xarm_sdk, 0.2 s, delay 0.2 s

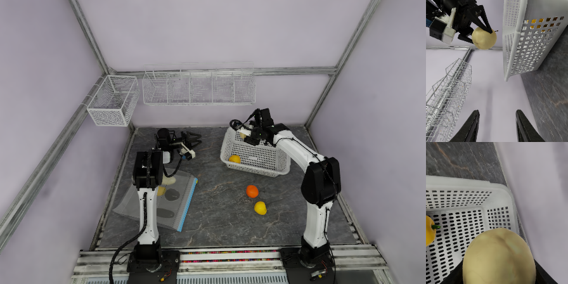R 526 -119 184, 65 23 -72, 75 -35 56, 65. L 532 135 139, 22 -97 0, -1 0 -100, 43. Camera -116 78 886, 64 -2 -77, -2 -100 0
right.set_servo_cartesian([525.7, -118.6, 184.3, 142.4, -23.8, 82.3])
right.set_gripper_position(573)
left.set_servo_cartesian([532.2, 135.3, 139.1, -90.0, -0.5, -167.1])
left.set_gripper_position(379)

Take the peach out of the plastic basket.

right.set_servo_cartesian([469.9, -140.3, 207.6, 144.2, -23.0, 81.1])
right.set_gripper_position(535)
left.set_servo_cartesian([532.1, 135.3, 139.3, -90.0, -0.5, -167.1])
left.set_gripper_position(388)
